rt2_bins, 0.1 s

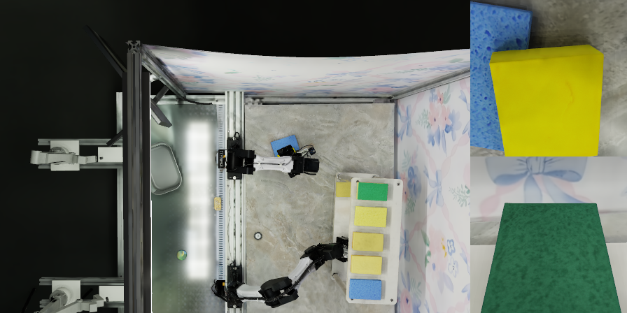R 550 -99 107, 93 -4 -37, -5 -100 -2, 56. L 246 301 87, 0 8 -100, 46 -89 -7, 91. Camera 5 357 2005, 0 -2 -100, 100 0 0

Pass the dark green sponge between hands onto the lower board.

0 128 128 124 127 130 129 213 134 130 122 128 134 130 17
